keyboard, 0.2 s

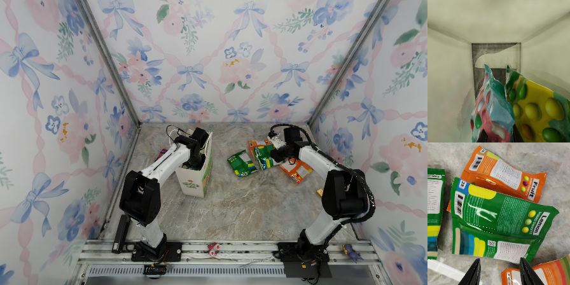R 332 787 552, -13 86 49, 88 -13 46, 43. L -70 760 462, 8 97 24, 98 -2 -21, 21. Camera 887, 1 78 62, 100 -1 0

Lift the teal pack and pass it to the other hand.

L> r6 i1 l1 x3
